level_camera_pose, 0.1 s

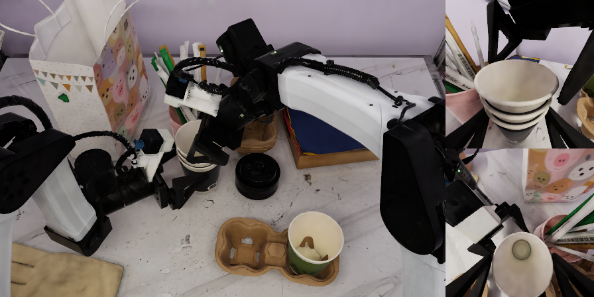R -45 572 465, -62 77 12, 19 0 98, 93. L -63 634 455, 86 7 51, 51 -2 -86, 77. Camera 722, -1 79 61, 100 1 0
R489643366438577512519500598093 L484659364586507551551498414077

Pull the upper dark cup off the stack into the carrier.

R489643367438578511519501598087 L484659364586507551551498414075
